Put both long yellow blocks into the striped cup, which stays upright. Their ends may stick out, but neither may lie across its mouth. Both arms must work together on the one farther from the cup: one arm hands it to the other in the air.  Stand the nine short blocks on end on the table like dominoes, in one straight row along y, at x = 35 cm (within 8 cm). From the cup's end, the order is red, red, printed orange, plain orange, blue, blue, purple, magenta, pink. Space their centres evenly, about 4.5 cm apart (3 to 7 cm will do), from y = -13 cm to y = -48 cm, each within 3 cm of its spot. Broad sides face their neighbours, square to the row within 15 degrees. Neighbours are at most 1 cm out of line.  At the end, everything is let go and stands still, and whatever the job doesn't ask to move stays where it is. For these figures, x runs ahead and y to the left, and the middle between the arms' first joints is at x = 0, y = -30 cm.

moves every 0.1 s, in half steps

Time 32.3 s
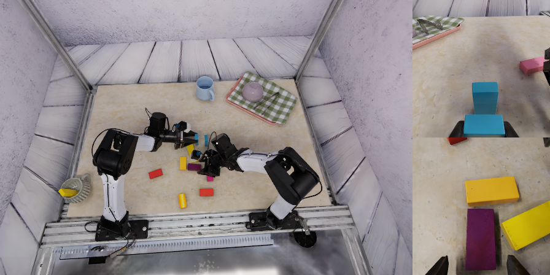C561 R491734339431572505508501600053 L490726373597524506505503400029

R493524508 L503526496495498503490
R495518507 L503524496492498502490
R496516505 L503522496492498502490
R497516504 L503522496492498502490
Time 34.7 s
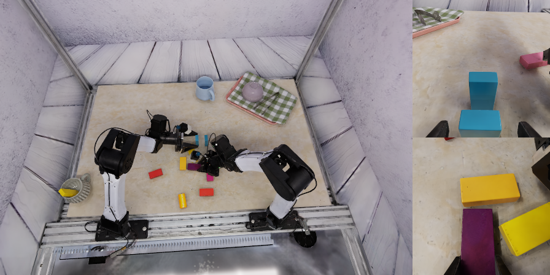C561 R490736340430571506509500600028 L490730372596526506507498400060

R500500500500500500492 L502494504
R500500500500500500492 L502492504
R500500500500500500491 L502492504
L502492504
L502492504
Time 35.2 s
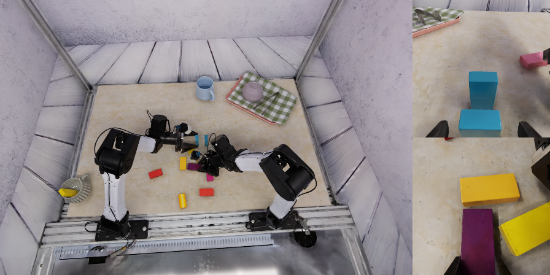C561 R490736340430571506509500600028 L490730372596526506507499400060

R502476499 L502492504
R502454499 L502494504
R506424499497518490490 L501496502
R509398504498536483490 L501496502
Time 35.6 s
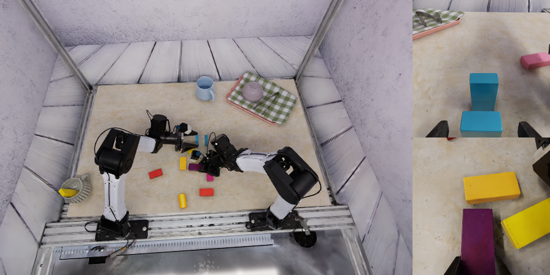C561 R491732339433574507512502599028 L490729373596526506507500400060

R516388509495556475490 L501496502
R534400511490570469490
R555430513481580460490
R568450513475586459490
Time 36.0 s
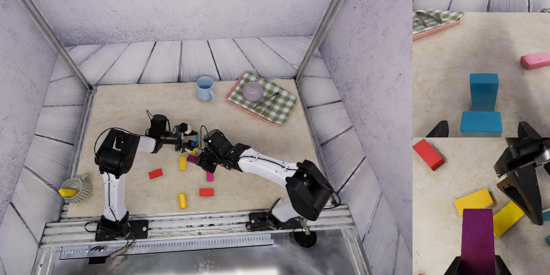C561 R490717340443580521535501594028 L490729373596526506507500400060

R575462516472588458490
R575466516472588461490
R571474518468588463490 L482484501500494500500
R569486514465586465490 L463472500500488500500
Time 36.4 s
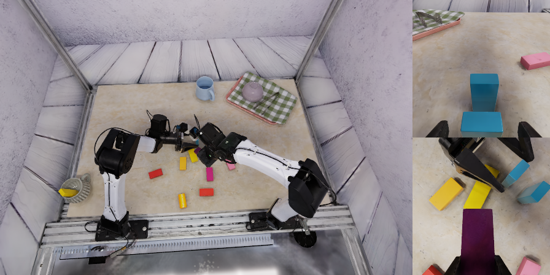C561 R496710344467590527569503572028 L490729373596526506507500400060

R568494513459586468490 L460460497498494505500
R567492514459584470490 L461446499501500511500
R563492516457584476490 L466436500502510517500
R561492517456584478490 L470438496503516521500
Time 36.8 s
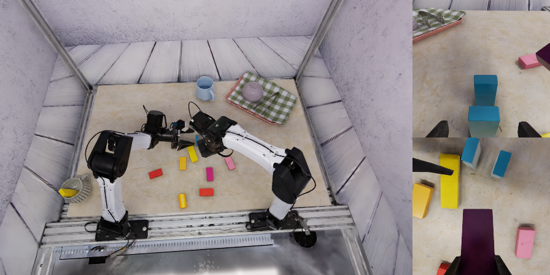C561 R502709349490598516594504534028 L486723374595531506506502400060

R557496512455582484490 L472448481497522529500
R548496508453582489490 L470460466493526533500
R541498505451580495490 L471464455493530541500
R535498506450580500490 L470468446494534547500
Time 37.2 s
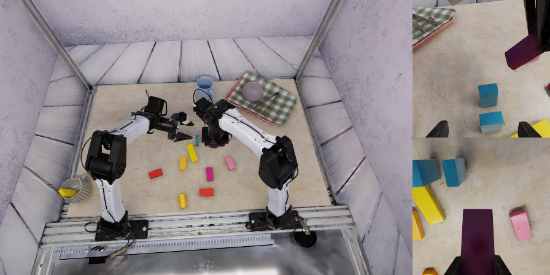C561 R506709355496600502600504498028 L485714375591542498495506400060

R531500506450578505490 L475480434493542558500
R524502507449578507490 L478498426494548567500
R518504508452578513490 L482518414496554575500
R512504509452578517490 L480528406498556579500
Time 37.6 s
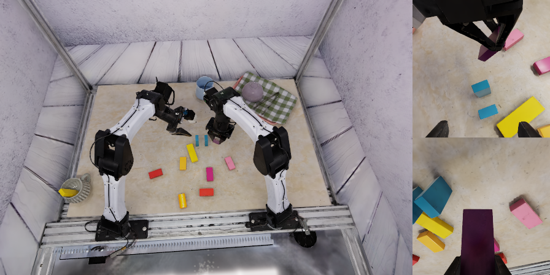C561 R510712362486598483589504454028 L486707372572567485469513406060

R507506512455578522490 L474530411504554578500
R501504515457576526490 L470530421510554577500
R495506521462576530490 L468536429515552574500
R491512525466576534490 L467540436523552572500
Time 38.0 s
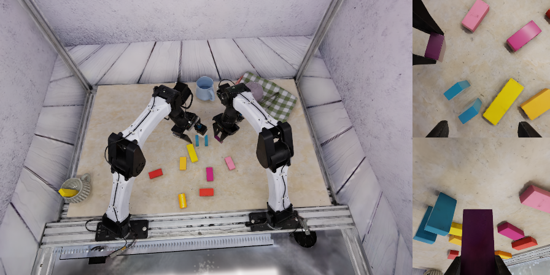C561 R512714367466591476564503423028 L488709363542589480441510420060

R489518526468576538490 L467548443529552569500
R487516530474574539490 L468548454536552565500
R484502534485568540490 L465548462542550557500
R481486536496562539490 L468536474549550548500
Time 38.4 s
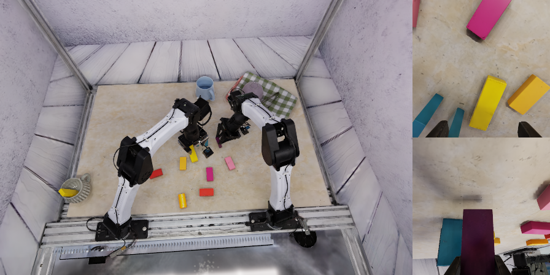C561 R513723369448582477535496407028 L488719355512598485422500438060

R481470536503552535490 L472520490553544535500
R483466536506544531490 L480512504556540527500
R488466532505534527490 L482514510549534519500
R492472523505526522490 L484516513543528515500
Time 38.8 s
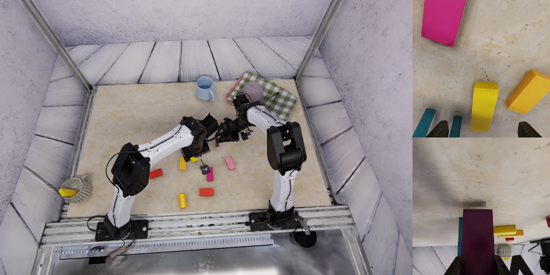C561 R512725372434575491511498401028 L487727351495599509409499459060

R493468517504516516490 L485508515534520511500
R496464514506510511490 L487498514527516508500
R497462511505504509490 L486486512519510506500
R500464504505502509490 L486480508512506505500
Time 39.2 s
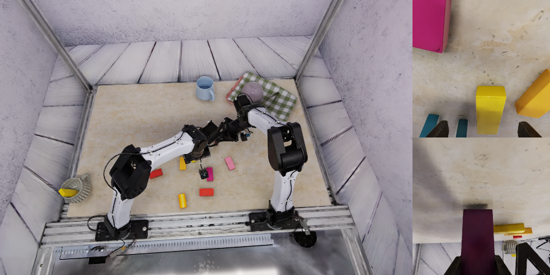C561 R511725373431573494506498400028 L488730353494598520406501467060

R501466502504502507490 L483478502506502503500
R501470502503502505490 L482478496505500504500
R500480500 L481478494
R501494497 L480480493
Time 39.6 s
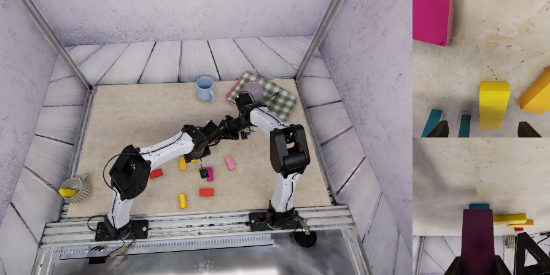C561 R511721374429571497505501400028 L488729354494597523406502467060

L482482492
L484492491
L487500493
L492506493
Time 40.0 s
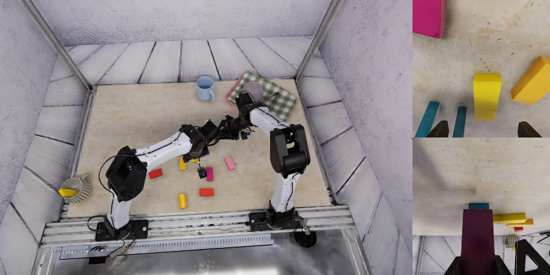C561 R511721374429570497505501400028 L486727353493597524406501467060

L495504496
L499504498
hold
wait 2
R496512500 L501518502500502500492
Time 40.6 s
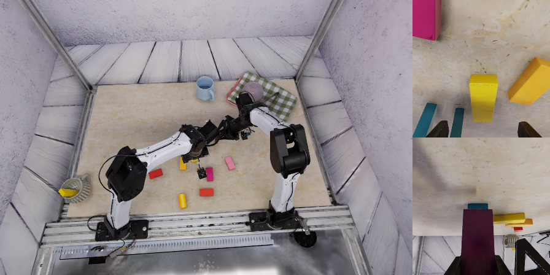C561 R511721373429571496505500400028 L485727353492597523406500467058

R493524499 L501532502500502500492
R492532498 L501546502
R494540497 L506552506
R497542495 L508550511
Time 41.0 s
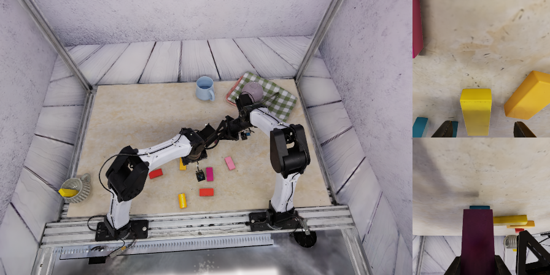C561 R511722374429570498505502400028 L484732352491597522405499468052

R497540495 L511548512
R497536495 L511544512
R497534495 L508540510
R497532495 L507532508
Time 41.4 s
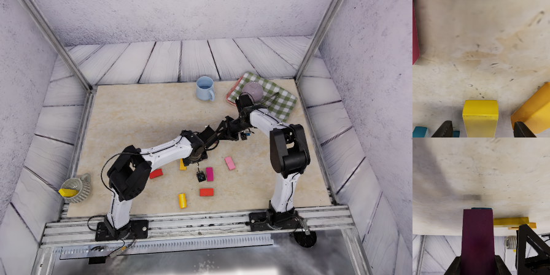C561 R511723374429570499505503400028 L485735352493597524405501468052

R498532492 L504526507
R498532492 L503524505
R498532492 L502524504
R498530492 L502524504
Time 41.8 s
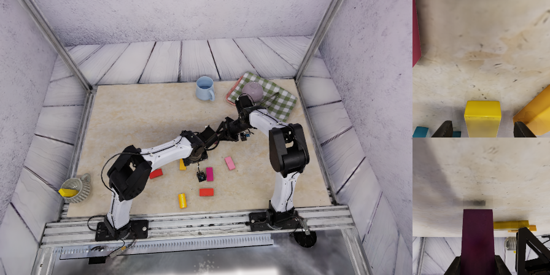C561 R511724374429570498504502400028 L485736353493597524405501468052

R499518494 L502524504
R498506496 L501520502
L501512502
hold
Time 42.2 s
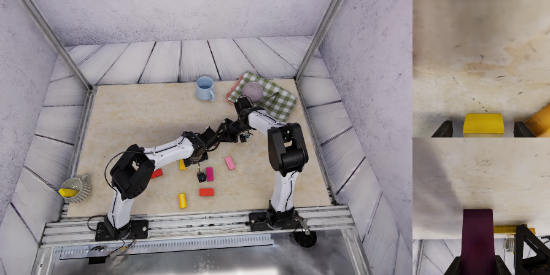C561 R511727373429570497505500400028 L486739353492597523405500468052

hold
hold
hold
hold
R502500499502500499532 L500500500500500500468
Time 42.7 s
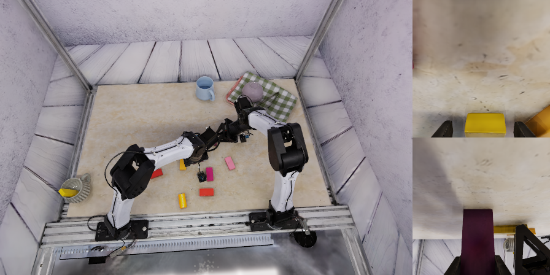C561 R511727373429570497505500400033 L486739353493597523405500468045

R502500499502500499532 L500500500500500500468
R500500500502500499521 L500500500500500500484
R500494504 L500500500500500500492
R500494504 L500500500500500500491
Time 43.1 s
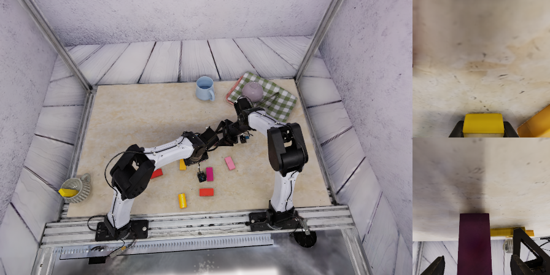C561 R511728373430571496505500400059 L486739353492597524405500468029

R500494504 L500500500500500500491
R500494504
R500494504
R499494503
R499494503 L499478498
R499494503 L499454498
R499494503 L496438497495480498490
